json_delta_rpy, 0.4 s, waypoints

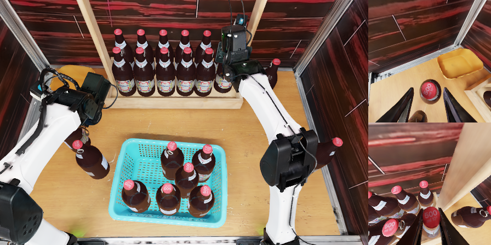R 611 -208 277, 87 -21 -44, -23 -97 0, 29. L 364 339 236, 33 76 -57, 91 -41 -3, 56. Camera -7 -12 867, 48 -4 -88, -1 -100 3

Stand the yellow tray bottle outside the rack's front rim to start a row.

{"right": {"position": {"x": 5.5, "y": -2.1, "z": -26.3}, "rotation": {"roll": 0.2, "pitch": -1.0, "yaw": -1.5}, "grip": 0.00}, "left": {"position": {"x": 4.1, "y": 7.1, "z": -10.5}, "rotation": {"roll": -1.1, "pitch": -1.4, "yaw": -0.5}, "grip": 0.60}}
